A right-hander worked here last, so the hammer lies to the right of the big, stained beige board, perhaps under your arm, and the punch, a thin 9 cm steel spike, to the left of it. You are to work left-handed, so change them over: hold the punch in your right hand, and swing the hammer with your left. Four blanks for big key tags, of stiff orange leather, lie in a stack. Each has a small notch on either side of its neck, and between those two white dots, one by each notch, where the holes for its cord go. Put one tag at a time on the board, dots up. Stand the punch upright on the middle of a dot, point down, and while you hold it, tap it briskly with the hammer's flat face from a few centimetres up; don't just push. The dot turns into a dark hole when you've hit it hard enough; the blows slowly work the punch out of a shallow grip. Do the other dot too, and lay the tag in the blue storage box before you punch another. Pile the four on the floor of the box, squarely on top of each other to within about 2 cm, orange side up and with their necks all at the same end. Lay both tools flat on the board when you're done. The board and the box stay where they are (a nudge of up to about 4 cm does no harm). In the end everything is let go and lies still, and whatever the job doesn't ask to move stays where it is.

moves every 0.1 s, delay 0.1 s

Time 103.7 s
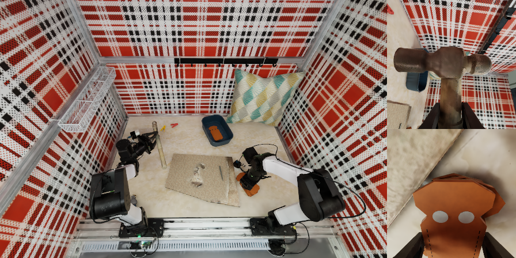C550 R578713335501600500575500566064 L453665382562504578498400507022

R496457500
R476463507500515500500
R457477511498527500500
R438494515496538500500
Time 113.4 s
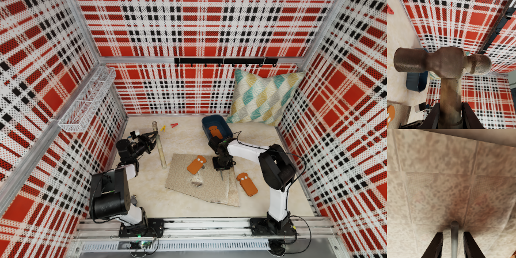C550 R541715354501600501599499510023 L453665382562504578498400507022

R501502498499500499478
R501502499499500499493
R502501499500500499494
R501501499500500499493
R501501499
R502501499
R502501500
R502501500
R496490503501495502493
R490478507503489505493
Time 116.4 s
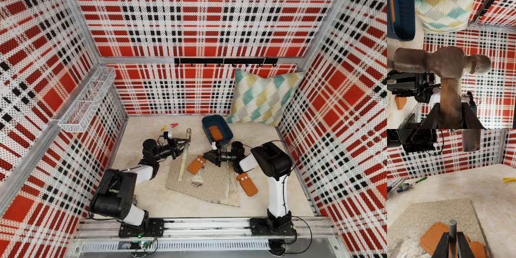C550 R515699368401507510510512599008 L498662365592501540497400508022

R493481504514497507493 L531504484500510499490
R495484504512498506493 L528506484500510499490
R496486504509499505493 L522505488500507499490
R496488505507499504493 L517505491500506499490
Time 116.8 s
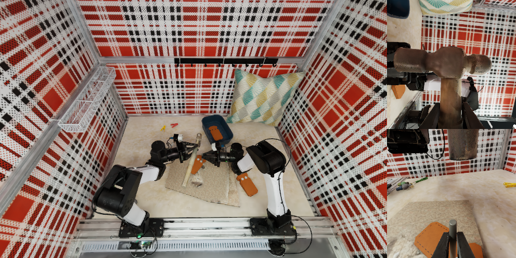C550 R514700368400503508508506600008 L507664359596500529497400508022

R496488505505499503493 L510503496500503499490
R496489505505500502493 L505502499
R497489505504500502493 L503502500
R497489505504500502493 L503503501
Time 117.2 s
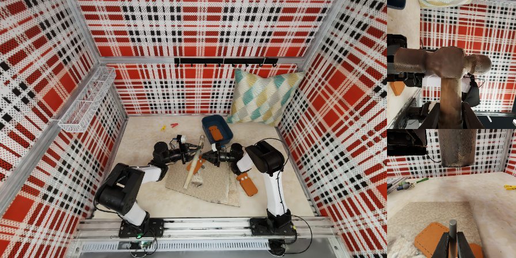C550 R514700368400502507507505600008 L508664358596499527497400507022

R497489505504500502493 L503504501
R497489505504500502494 L503504501
R497489505504500502493 L503504501
R498489503504500502493 L502502500
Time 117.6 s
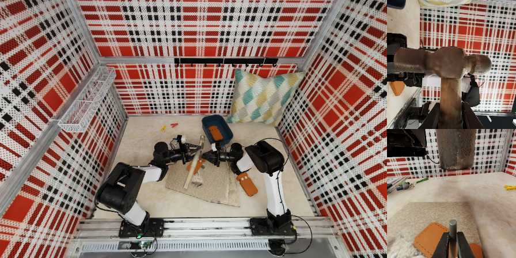C550 R514700369400502507507505600008 L509665358596499527497400508022

R498489502504500502493
R499490501504500502494
R499491501504500502493
R499491501503500502493
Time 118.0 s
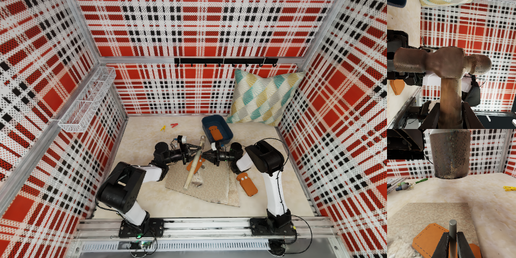C550 R514699370400501507507504600008 L509665358597499526497400508022

R499493500
R499495500
R500496500
R500497500
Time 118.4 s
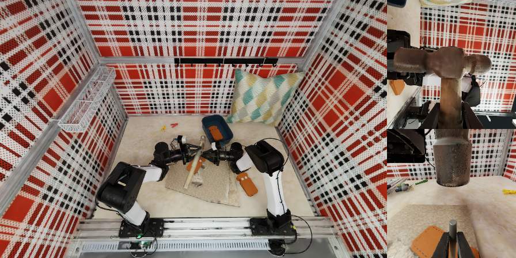C550 R513698370400500507507502600008 L509665358597499526497400508022

R500498500
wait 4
R499500501501500500493 L499502503
R498501503502500500493 L498504505
R497500504503500501493 L498503505
R497500504504500501493 L498501504
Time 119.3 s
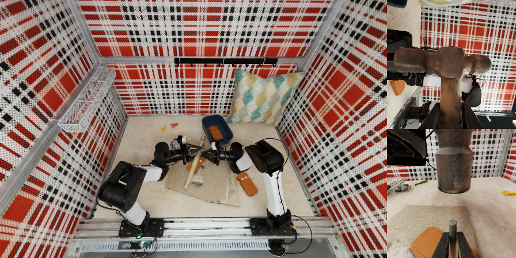C550 R513696371400499507507501600008 L509666359597500526497400509022

R498505502501500500493 L499498502
R499510501498500499493 L499497501
R499513500497501498493 L499498501
R499514500496501498493 L498499501
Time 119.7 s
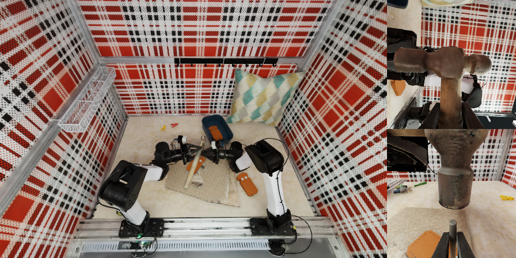C550 R512695371400498507507498600008 L509666359597499526497400509022

R500514500496500498493 L498499501
R500514500496500498493
R500514500496500498493
R501514500496500498493
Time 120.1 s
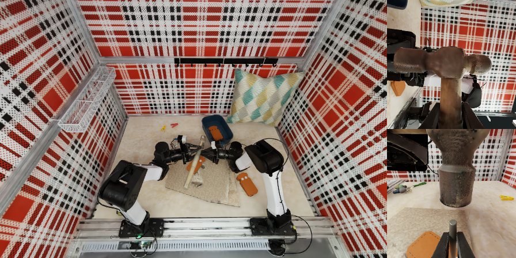C550 R512695371400498507507498600008 L509665359596499526497400508022

R501514500496500498493
R501513500496500498493
R501509500497500498493
R500504500
